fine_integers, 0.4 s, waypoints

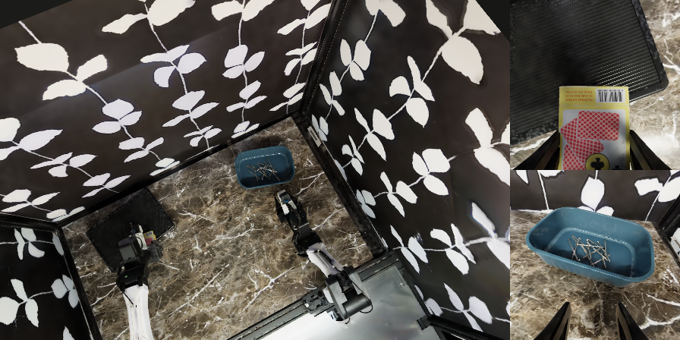R 410 -331 95, 89 -8 -46, -5 -99 9, 43. L 494 211 113, 42 -9 -90, -21 -98 0, 66. Camera 266 -115 1415, 22 -13 -97, -49 -87 1
40981,-33122,9472,25980,95,15777,4252,49443,21144,11315,30024,-3162,6824,6581

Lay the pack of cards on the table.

47676,-40669,11500,29089,-3673,11778,4181,36395,25988,10814,29802,-3181,7669,5562
